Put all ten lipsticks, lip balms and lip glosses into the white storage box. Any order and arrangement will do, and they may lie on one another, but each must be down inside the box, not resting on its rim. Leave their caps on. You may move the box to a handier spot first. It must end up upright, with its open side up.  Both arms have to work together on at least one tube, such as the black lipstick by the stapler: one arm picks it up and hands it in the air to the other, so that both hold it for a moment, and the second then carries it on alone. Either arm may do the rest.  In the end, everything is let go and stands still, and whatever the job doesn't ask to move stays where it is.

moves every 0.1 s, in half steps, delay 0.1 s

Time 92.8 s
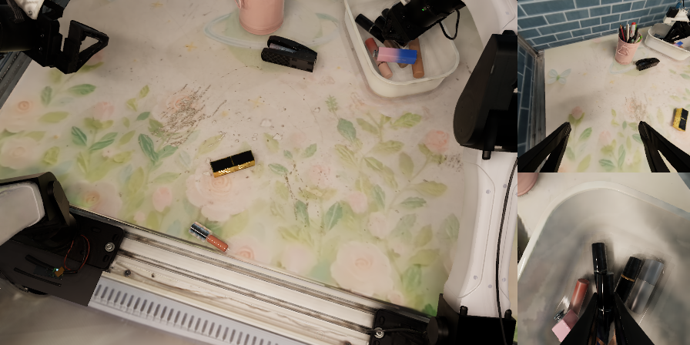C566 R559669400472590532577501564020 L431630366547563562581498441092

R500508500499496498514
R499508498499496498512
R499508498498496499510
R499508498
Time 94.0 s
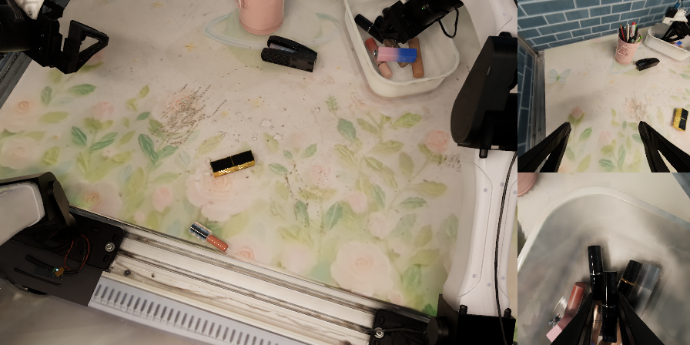C566 R559669401471590532576500565031 L431630366547563562581498441092

R501506496
R501506496
R501504496
R499472498506500500500
R500440500515500500500
R489388491521498500500
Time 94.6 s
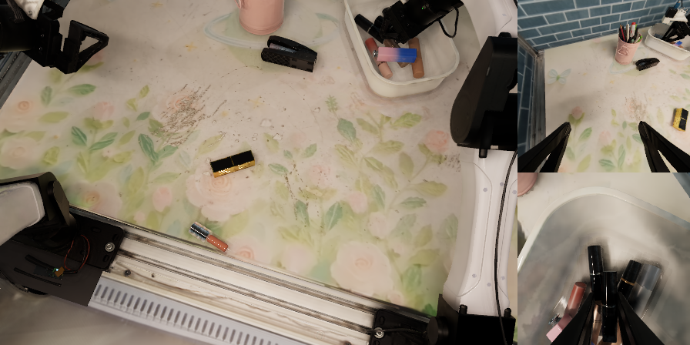C566 R559669401471590533576500566031 L431630366547563562581498441092

R481336485525496501500
R449308463525484501500
R419290447527470500500
R389320416519454501500
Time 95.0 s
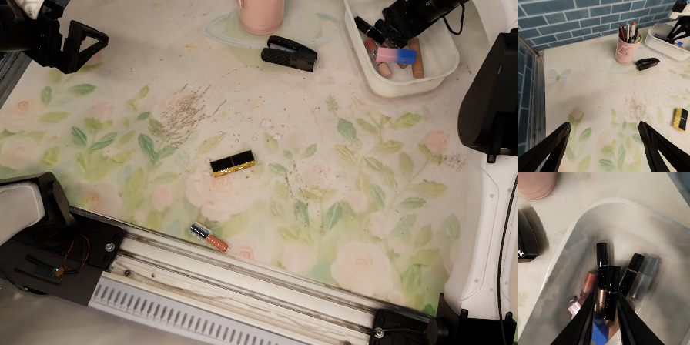C566 R557660395471591531574500568031 L431630366547563562581498441092

R374366394506444500500
R369420378496436501505
R372448372492430502505
R375460370499426504506
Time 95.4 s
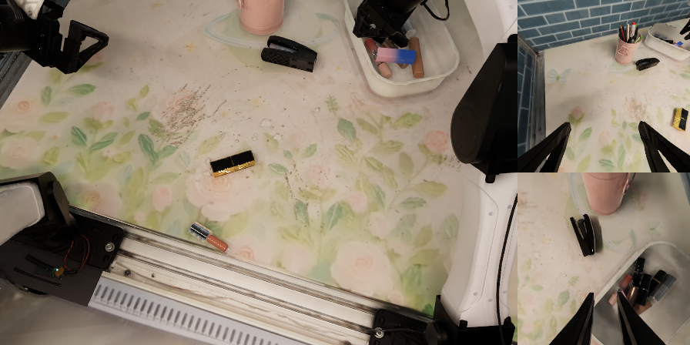C566 R538648380467592519552501585033 L431630366547563562581498441092

R377456374507424508500
R376454379515424514505
R373454390520426519500
R372466394521430521505
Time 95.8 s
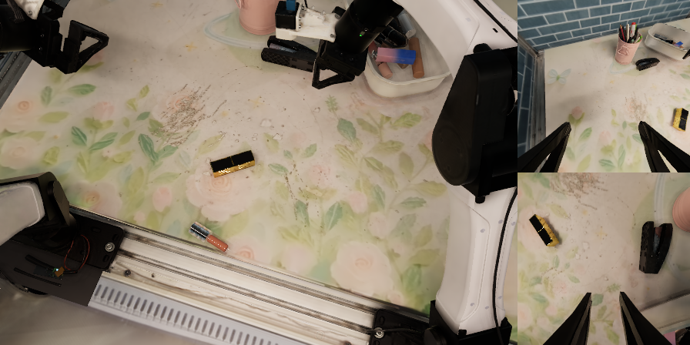C566 R519653358465594496517510598040 L431630366547563562581498441092

R371474403521436523500
R372484407521444523500
R373488411521450523500
R391490430521462523500
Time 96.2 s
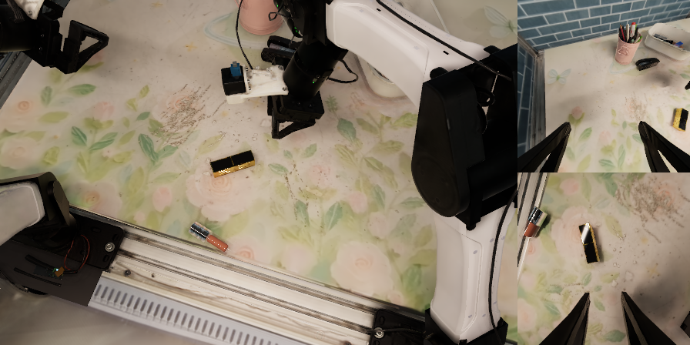C566 R503659341466593484486512598043 L431630366547563562581498441092

R406488451520470525500
R437470485520484525500
R456454507518494524500
R470444517517498522500
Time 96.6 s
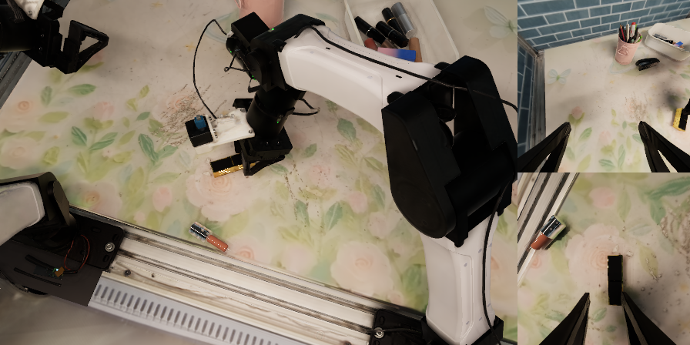C566 R491667328469592479467510594043 L431630366547563562581498441092

R475442516515500521500
R477444513513500521500
R476444511512500519500
R480446508512500517500
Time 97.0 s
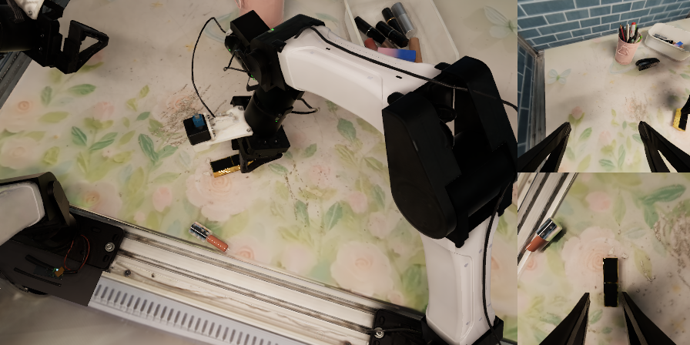C566 R489666329466592481466507594043 L431630366547563562581498441092

R487458506508500512500
R492474502504500507500
R498494501
hold
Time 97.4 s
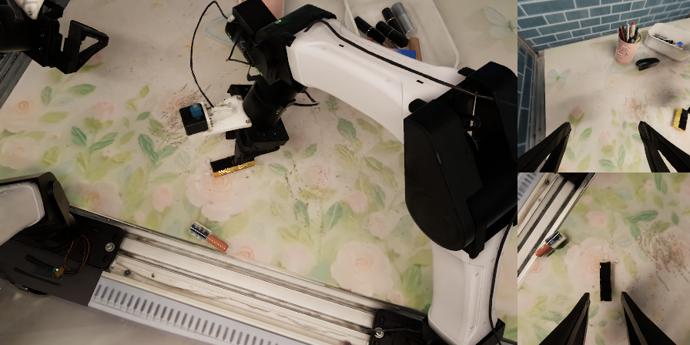C566 R487660330460590485466501594043 L431630366547563562581498441092

R500504500
R500504500
R500504500
R500504500
R500504500
R500504500
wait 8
R495524497
R488544493
R489564493
R493578492
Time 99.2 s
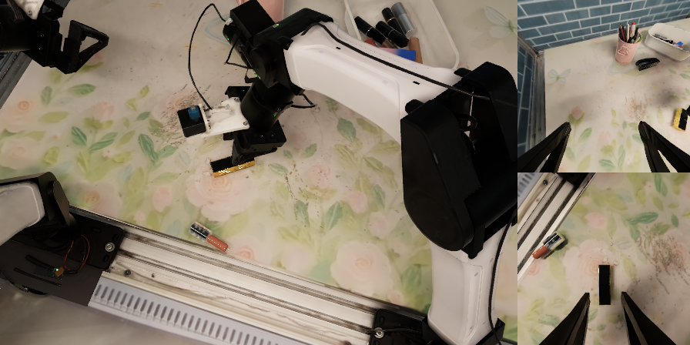C566 R486662329460590485465500594043 L431630366547563562581498441092

R499568498
R499554504
R498538507
R500530506
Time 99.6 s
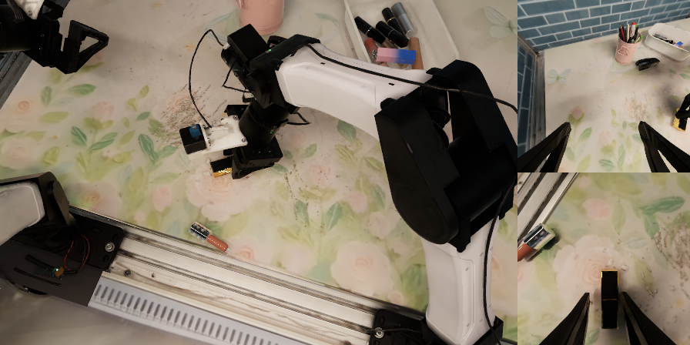C566 R486671328460590484465502594043 L431630366547563562581498441092

R502528501
R506528498
R506528498498502499493
R506528498498502499493
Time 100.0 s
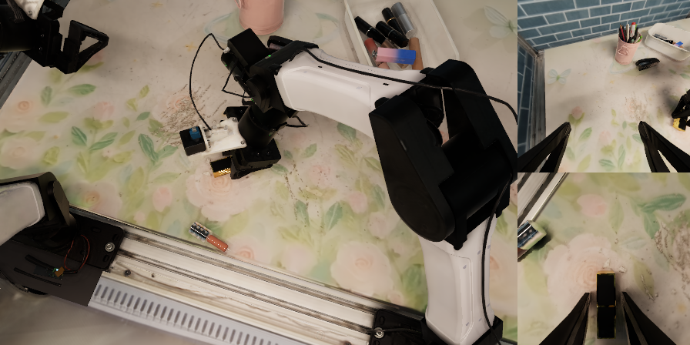C566 R485673329459590485465500594042 L431630366547563562581498441092

R505524496
R507518496
R507516496
R507516496
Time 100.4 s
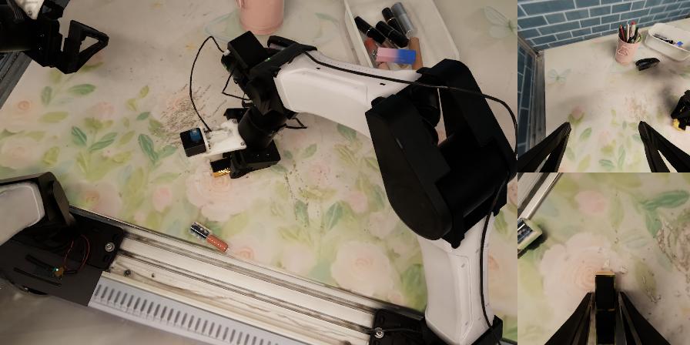C566 R485675329459590485465500594037 L431630366547563562581498441092

R507516496
R507516496
R507516496
R507516496
R505512496499500498463
R504508499499500498463
R502504501501500498481
R501502502502500499480
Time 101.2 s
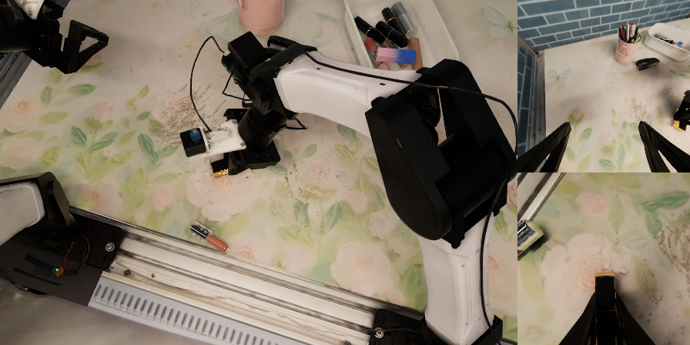C566 R485675329459590484466501594021 L431630366547563562581498441092

R504470505502502499480
R507436508502504499490
R530396537501518498490
R553358565504532499490
R585350594504548499490
R613358610503560497490
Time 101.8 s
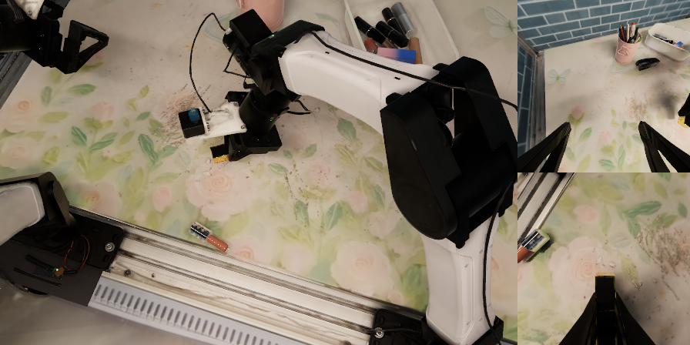C566 R487664334458590487472501596021 L431630366547563562581498441092

R625386611499566496490
R626408606496568495490
R623422605496568495490
R623434609494568495490
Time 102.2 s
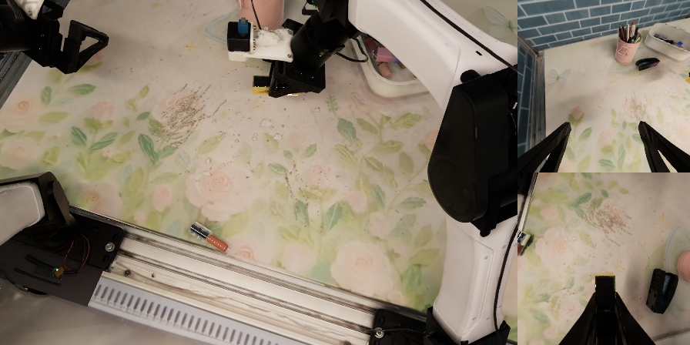C566 R505647354456590504506498600021 L431630366547563562581498441092

R624456615498568499490
R629476616498568501490
R631490615505568503490
R629492624512566505490
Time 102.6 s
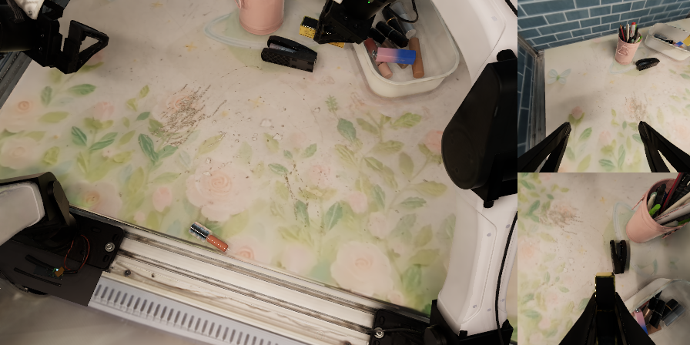C566 R524640374459589520539497592021 L431630366547563562581498441092

R624512628514560504490
R621528637514556504490
R600566616509548503490
R580596591507540502490
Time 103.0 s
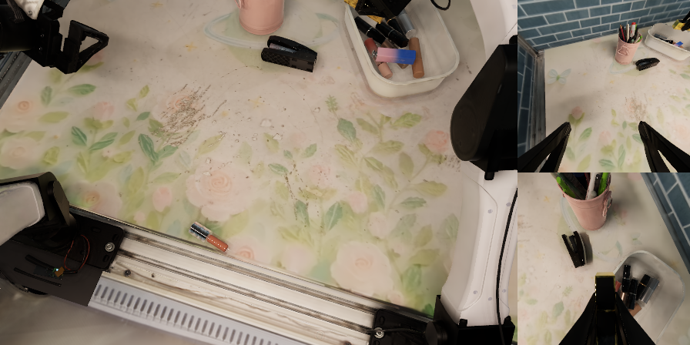C566 R542644392465587534564496576021 L431630366547563562581498441092

R550602554498526499490
R531596541493516498490
R517574530493510496490
R515552523493506496490
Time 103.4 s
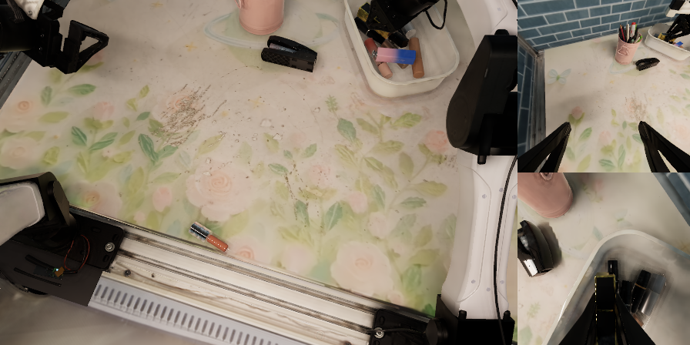C566 R550663399469589533574501568021 L431630366547563562581498441092

R513520517497506497490
R512502513
R512498505501504498514
R511500503501504498514
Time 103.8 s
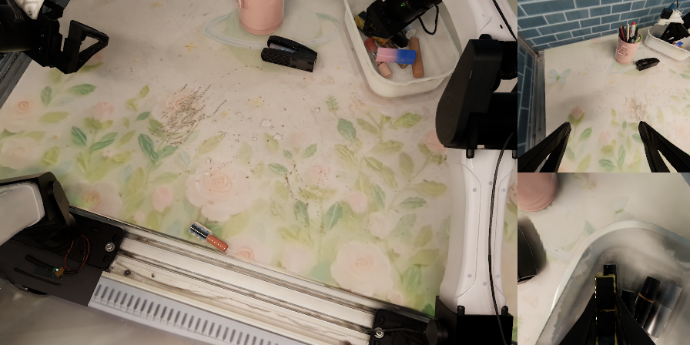C566 R550669401470590531574502567021 L431630366547563562581498441092

R511500503501504496513
R511500503
R512496505
R512496505
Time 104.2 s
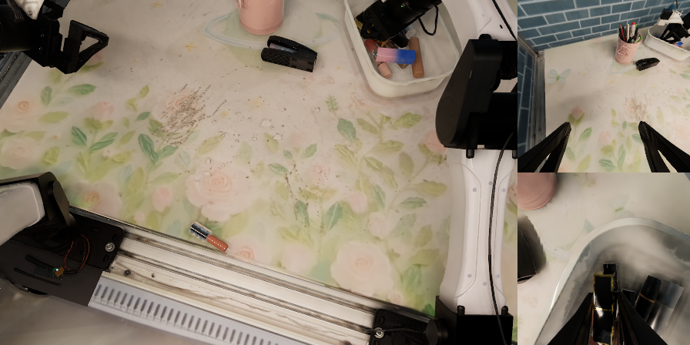C566 R550669401471591530575502566034 L431630366547563562581498441092

R509496503
R507496504
R506496505
R503494503
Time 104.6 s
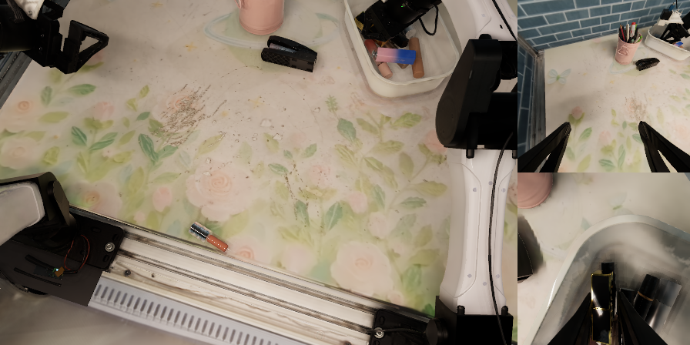C566 R551669401472591531575501566034 L431630366547563562581498441092

R501494504
R501494504
R501494502
R501494502
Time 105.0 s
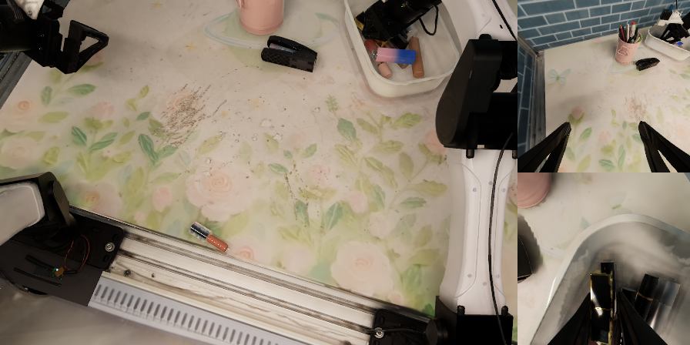C566 R551669401472591531576501566034 L431630366547563562581498441092

R499496502
R499496502
R498496501
R501496502
R501496502
R500496500
R498496501
R498496501
hold
R500496500
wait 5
R500464500509500502500
R498430501515500502500
R494378493523506501500
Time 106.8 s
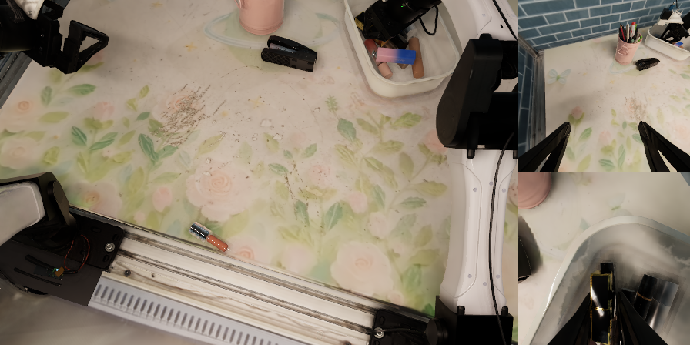C566 R551668401472591531576500566034 L431630366547563562581498441092

R488332493532510503500
R471324467524512503500
R454336443513512502500
R426390405494510500500
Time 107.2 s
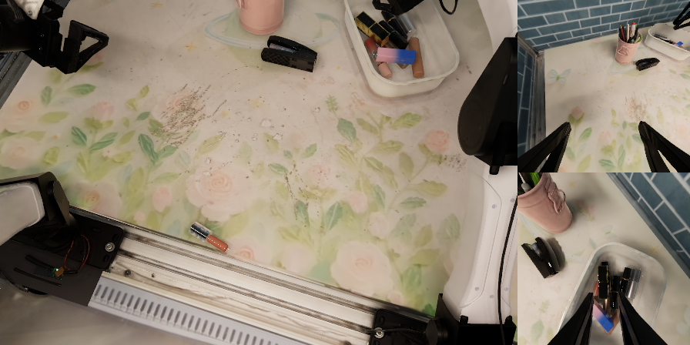C566 R550643398473585546578492562034 L431630366547563562581498441092

R410444368475508499500
R405494345463508494500
R410516339460508493500
R414528340469508493500
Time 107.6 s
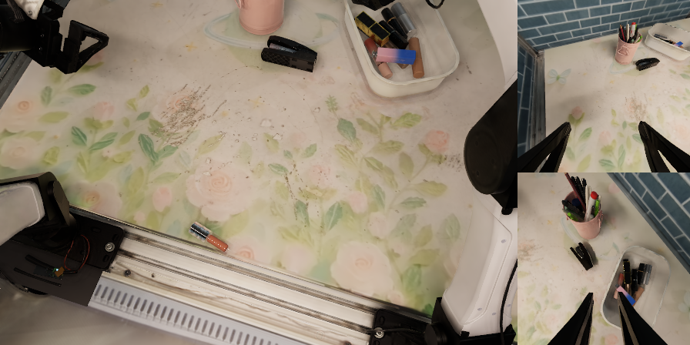C566 R534629380472587541579495562034 L431630366547563562581498441092

R418530345479508492500
R420534351489506493506
R416532367499504496506
R415536377504500501505
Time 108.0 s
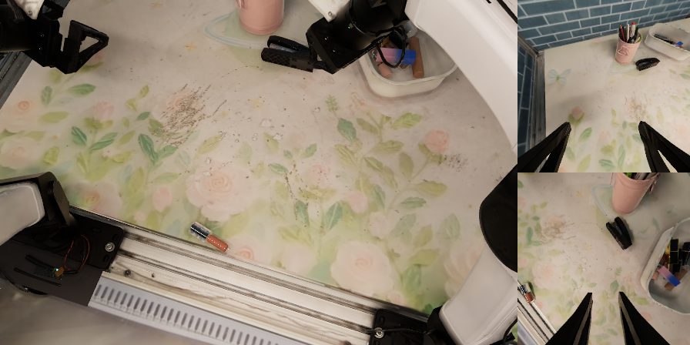C566 R521634356475592529577501563036 L431630366547563562581498441092

R412540382507500502500
R411546385507496502500
R409548385509492503500
R410552387507488504500
